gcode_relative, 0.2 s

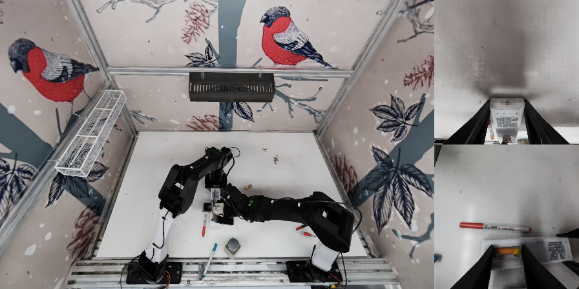R 210 79 39, 14 62 -77, 99 -3 16, 42. L 343 73 15, -12 1 -99, -2 -100 -1, 49. Camera -99 85 884, 64 -2 -76, -1 -100 2

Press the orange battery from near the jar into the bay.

T1 G91 G1 X1.3 Y0.0 Z-5.4 A-0.2 B1.4 C-0.2 S35.0
T2 G91 G1 X0.0 Y0.0 Z0.0 A0.0 B0.0 C0.1 S5.8
